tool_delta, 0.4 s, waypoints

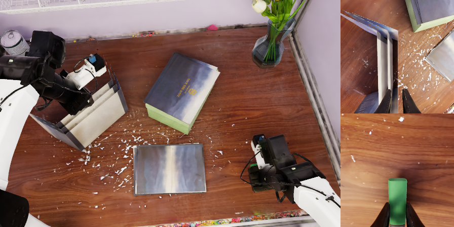R 247 841 195, -4 97 24, 99 0 17, 24. L -237 662 360, 24 94 24, 71 0 -71, 18. Camera 874, -2 90 43, 100 2 0

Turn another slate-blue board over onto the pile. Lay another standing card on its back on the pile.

R499501501500500500520 L481501545500500499500
